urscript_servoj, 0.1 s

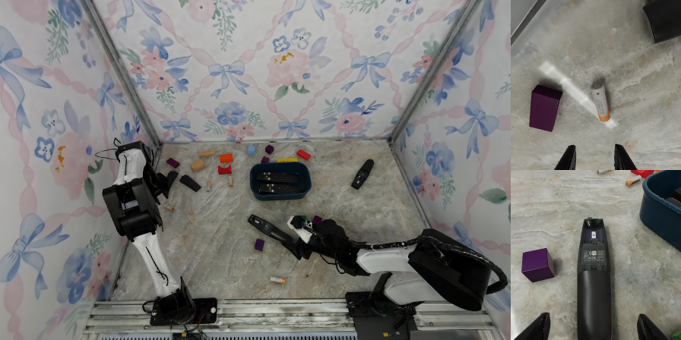R joints 48 80 15 36 -7 -4, 215 -46 58, 50 71 -49, 82 -58 0, 65. L joints 19 126 109 -80 2 -28, 377 432 75, -11 -6 -99, 72 -69 -4, 32. Camera -118 68 882, 61 0 -80, -3 -100 -2
servoj([0.8304, 1.3983, 0.2553, 0.6321, -0.1185, -0.0739]) # right
rq_move(83) # right
servoj([0.3390, 2.1969, 1.9049, -1.3990, 0.0283, -0.4925]) # left
rq_move(171) # left

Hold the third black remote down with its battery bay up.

rq_move(84) # right
servoj([0.3536, 2.2045, 1.8930, -1.3311, 0.0485, -0.5230]) # left
rq_move(173) # left
